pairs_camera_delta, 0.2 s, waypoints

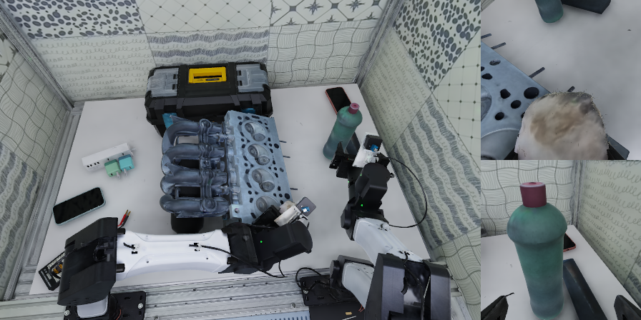R 326 -32 797, 20 -73 65, 98 17 -11, 87. L 116 149 724, 41 -23 88, 70 69 -15, 55. Camera 826, -1 -53 -85

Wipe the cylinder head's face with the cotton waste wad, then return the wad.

R: position x=+0 y=+0 z=+0 rotation rx=+0.0 ry=+0.0 rz=+0.0 grip=+1 | L: position x=-20 y=+30 z=+14 rotation rx=-2.8 ry=-5.6 rz=+2.5 grip=-6
